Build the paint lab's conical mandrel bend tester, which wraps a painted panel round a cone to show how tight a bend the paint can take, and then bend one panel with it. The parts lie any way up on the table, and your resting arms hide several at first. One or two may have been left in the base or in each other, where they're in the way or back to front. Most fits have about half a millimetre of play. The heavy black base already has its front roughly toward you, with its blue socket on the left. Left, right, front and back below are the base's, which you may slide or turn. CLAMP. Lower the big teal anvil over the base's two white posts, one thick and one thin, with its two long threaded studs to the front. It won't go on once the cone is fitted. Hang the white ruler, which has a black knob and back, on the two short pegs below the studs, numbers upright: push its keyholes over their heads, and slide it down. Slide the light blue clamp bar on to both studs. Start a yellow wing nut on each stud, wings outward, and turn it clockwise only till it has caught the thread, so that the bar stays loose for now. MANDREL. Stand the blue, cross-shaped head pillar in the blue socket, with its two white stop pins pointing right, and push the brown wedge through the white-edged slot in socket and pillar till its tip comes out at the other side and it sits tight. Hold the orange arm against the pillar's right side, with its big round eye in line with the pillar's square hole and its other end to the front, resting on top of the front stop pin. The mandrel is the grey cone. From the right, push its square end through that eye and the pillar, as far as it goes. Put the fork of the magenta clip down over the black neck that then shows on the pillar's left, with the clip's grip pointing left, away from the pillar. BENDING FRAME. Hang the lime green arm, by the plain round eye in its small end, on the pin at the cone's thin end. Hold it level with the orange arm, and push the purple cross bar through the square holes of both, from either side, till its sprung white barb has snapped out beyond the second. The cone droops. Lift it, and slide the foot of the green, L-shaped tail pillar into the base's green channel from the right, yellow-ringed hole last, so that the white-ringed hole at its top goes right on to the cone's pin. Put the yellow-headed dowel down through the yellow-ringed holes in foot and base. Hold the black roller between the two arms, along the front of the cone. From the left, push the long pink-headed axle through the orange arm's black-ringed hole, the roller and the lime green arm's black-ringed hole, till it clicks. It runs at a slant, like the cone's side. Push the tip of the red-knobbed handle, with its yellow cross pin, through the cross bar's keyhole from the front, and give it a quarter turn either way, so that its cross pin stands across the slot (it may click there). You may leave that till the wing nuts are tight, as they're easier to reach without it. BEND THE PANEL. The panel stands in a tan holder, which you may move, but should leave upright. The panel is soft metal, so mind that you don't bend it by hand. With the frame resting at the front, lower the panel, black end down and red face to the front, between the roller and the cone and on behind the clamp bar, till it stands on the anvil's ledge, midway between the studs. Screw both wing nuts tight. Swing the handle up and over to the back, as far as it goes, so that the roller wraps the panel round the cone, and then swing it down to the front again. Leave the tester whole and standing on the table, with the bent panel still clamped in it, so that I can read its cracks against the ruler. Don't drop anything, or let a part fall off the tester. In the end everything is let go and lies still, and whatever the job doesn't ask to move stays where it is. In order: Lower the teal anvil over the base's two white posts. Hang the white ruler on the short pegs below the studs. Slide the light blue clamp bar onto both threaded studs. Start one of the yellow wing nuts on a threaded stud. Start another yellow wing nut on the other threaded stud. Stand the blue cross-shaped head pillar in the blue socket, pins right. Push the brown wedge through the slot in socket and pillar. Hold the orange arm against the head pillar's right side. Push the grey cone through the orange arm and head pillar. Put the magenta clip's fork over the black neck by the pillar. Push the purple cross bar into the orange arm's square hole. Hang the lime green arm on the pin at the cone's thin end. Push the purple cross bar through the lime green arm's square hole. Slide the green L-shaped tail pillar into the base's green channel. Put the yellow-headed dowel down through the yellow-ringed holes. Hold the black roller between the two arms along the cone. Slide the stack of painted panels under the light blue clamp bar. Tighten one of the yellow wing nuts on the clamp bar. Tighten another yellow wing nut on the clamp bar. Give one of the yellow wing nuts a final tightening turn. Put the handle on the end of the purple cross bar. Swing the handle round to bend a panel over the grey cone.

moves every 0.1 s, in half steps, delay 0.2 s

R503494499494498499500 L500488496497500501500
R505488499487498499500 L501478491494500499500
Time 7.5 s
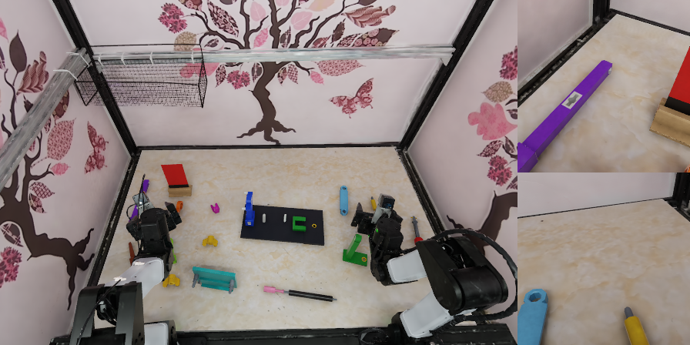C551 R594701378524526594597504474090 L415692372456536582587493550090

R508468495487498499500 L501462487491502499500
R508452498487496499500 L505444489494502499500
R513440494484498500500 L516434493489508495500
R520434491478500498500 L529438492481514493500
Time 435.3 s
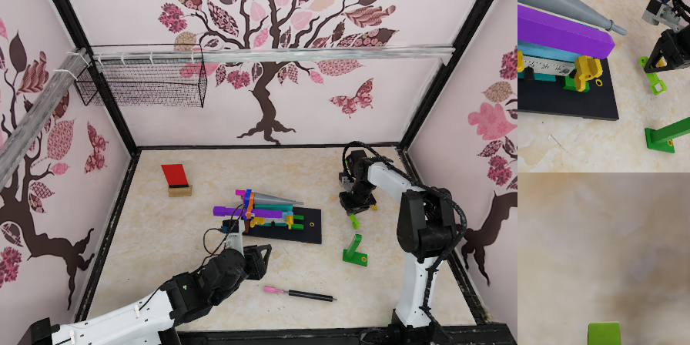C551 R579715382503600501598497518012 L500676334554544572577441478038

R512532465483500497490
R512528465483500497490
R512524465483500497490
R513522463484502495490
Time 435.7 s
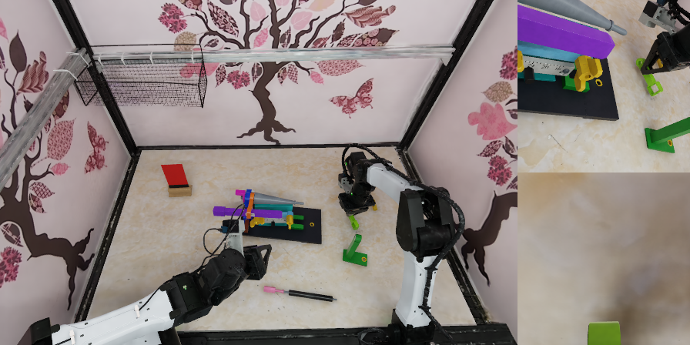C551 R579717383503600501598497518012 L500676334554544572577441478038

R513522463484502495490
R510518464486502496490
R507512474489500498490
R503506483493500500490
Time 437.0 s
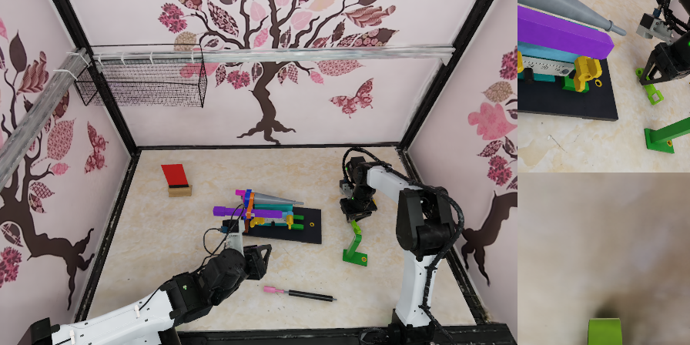C551 R581720378505600493598497518023 L500676334554543572577441478038

R499498506
R498476511506500501500
R498452515511500502500
R497438512506500501500
R496430510
R499426506504500500500
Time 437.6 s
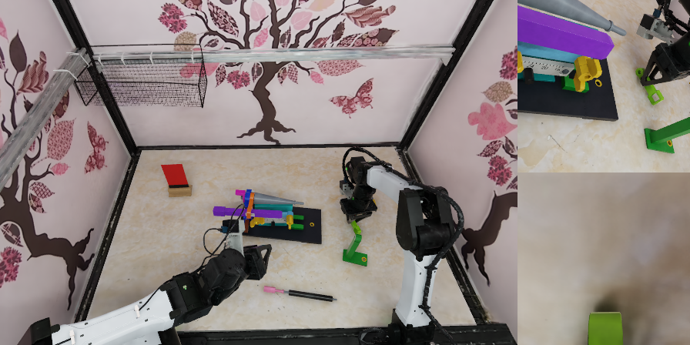C551 R581719378505600492598497518023 L500676334554543572577441477038

R499430497
R499432502
R499436506506500501500
R498446508509500501500
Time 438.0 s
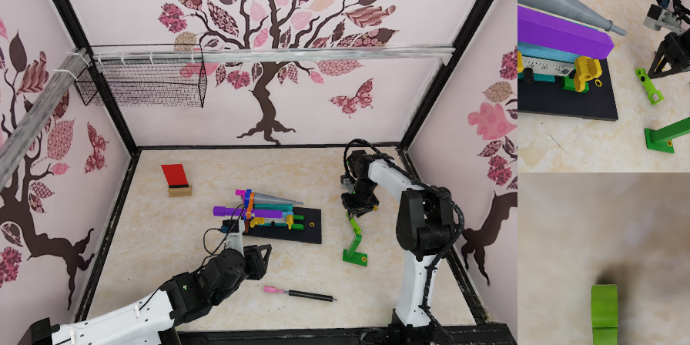C551 R581713379505599491598497518023 L500676334554543572577441477038

R499458506509500501500
R499466502507500500500
R498468503509500501500
R499468506509500501500
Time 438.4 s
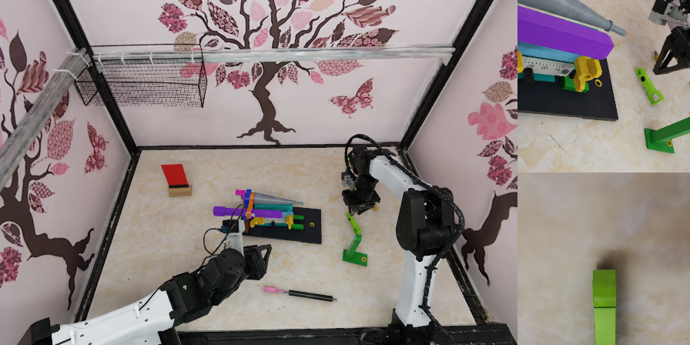C551 R581709379505599491598497518023 L500676334554543572577441477038

R498468508511500502500
R498470508509500501500
R498478508506500501500
R499488506
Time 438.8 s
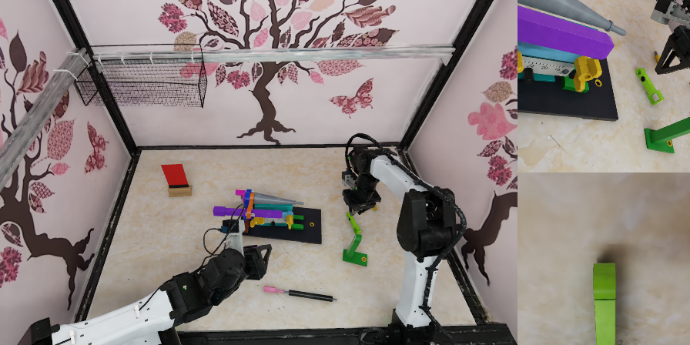C551 R581707379505600492598497518023 L500676334554543572577441477038

hold
R499504497
R499504497
hold
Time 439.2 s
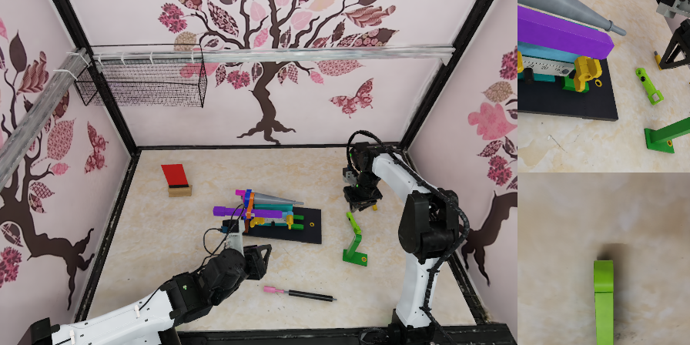C551 R581705380504600495598497518023 L500676334554543572577441477038

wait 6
R497508512514500504500
R493514524527500509500
R493508526542498512526
R493492535556498516526
R498484527559498515514
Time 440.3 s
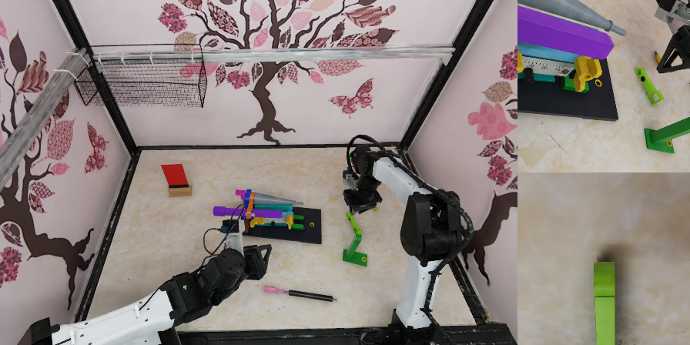C551 R581708378504600498598497518028 L500676334554543572577441477038

R500484519557500514500
R499486525545498511500
R497492524535498507500
R496492526531498507500
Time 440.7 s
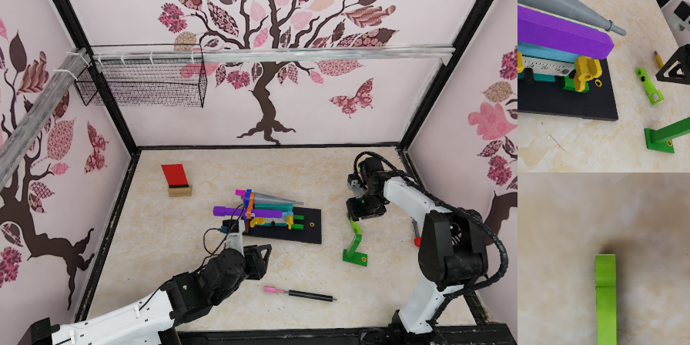C551 R582708374499598519599498517048 L500676334554543572577441477038

R498496511525498506500
R498494508522498506500
R500490512522498506500
R500488512525498506500
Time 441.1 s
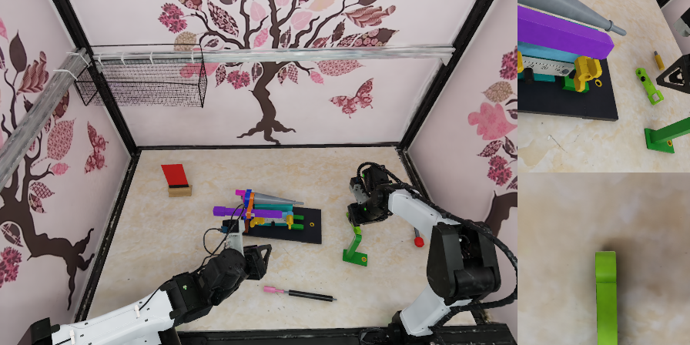C551 R582709373498596528599497517048 L500676334554543572577441477038

R501484510526498507500
R499482513525498506500
R496482521521498504500
R496486526517498503500
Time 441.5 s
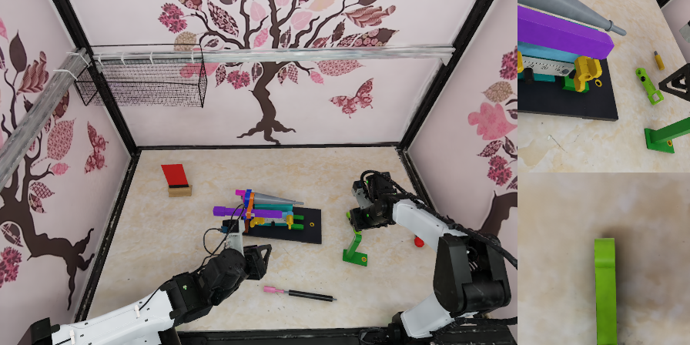C551 R582708370497594534599497516048 L500676334554543572577441477038

R495490523514498504500
R495492520511498505500
R496492518510498504500
R497490517508498502500
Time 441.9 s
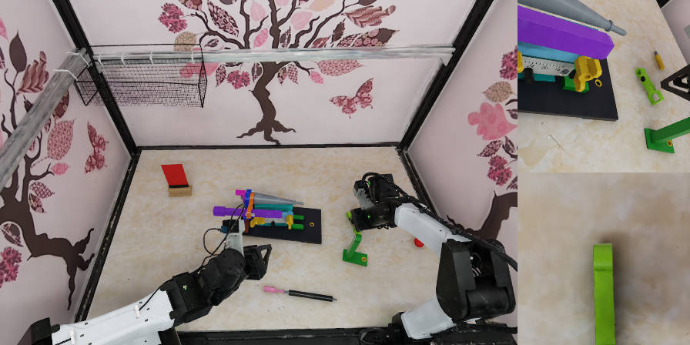C551 R582708371496592539599497516048 L500676334554543572577441477038

R497494512506498501500
R500496507
R500496504
hold
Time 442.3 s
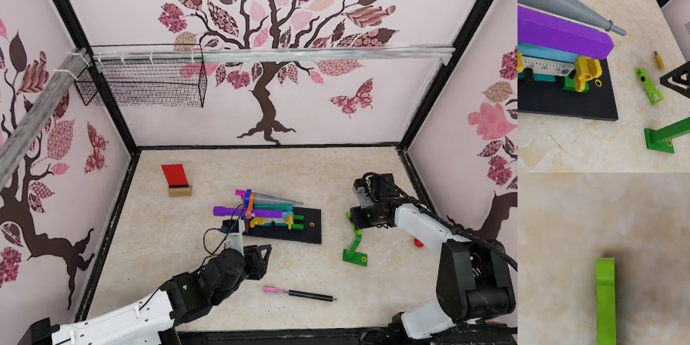C551 R582707373495591542599498517048 L500676334554543572577441477038

hold
hold
R497522512
R494538522
R494544522
